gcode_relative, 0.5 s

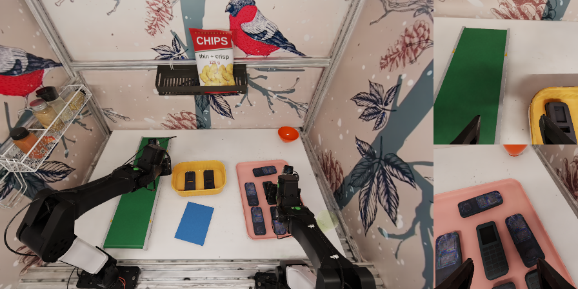R 313 -319 109, 75 -16 -64, -19 -98 2, 66. L 397 189 142, 74 9 -66, 13 -99 1, 62. Camera -131 -86 847, 68 4 -74, 4 -100 -1

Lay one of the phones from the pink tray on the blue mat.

T1 G91 G1 X-19.3 Y27.9 Z1.9 A1.7 B11.2 C7.9 S65.8
T2 G91 G1 X9.4 Y-57.2 Z-6.5 A-2.1 B12.6 C-1.6 S61.5
